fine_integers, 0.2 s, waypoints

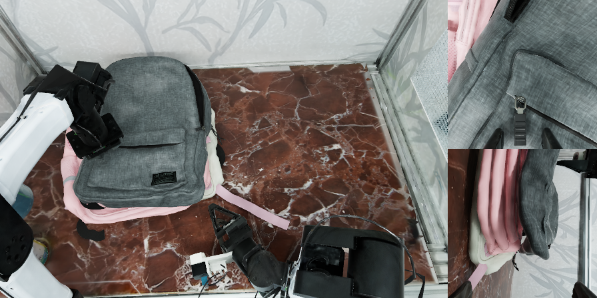R 199 -6 100, 81 57 -13, 10 8 99, 84. L 359 255 147, 10 9 -99, 53 -85 -2, 31. Camera -7 -26 789, 48 0 -87, -4 -100 -2
19947,-585,10004,9081,17638,15446,8436,35877,25535,14692,-29558,-8512,-1860,3115

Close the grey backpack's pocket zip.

19952,-562,10030,9079,17638,15460,8420,35847,25534,14674,-29612,-8534,-2388,3004
